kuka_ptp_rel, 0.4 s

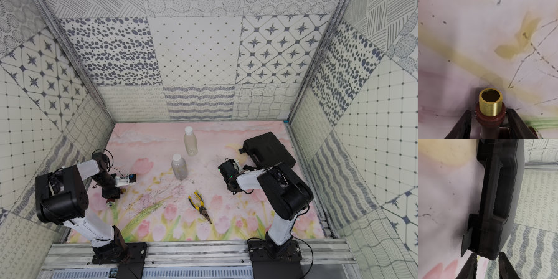R joints 31 100 41 -11 63 -22, 329 -276 67, 59 -68 -44, 29 -32 90, 22. L joints 19 98 52 -43 -1 89, 257 398 15, 0 0 -100, -93 -36 0, 41. Camera -129 -58 879, 63 0 -77, -1 -100 -1

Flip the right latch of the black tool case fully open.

R: PTP_REL {A1 -3.85, A2 -0.36, A3 -2.96, A4 8.75, A5 -1.64, A6 -7.26}
R: GRIP(21.9)
L: GRIP(40.0)
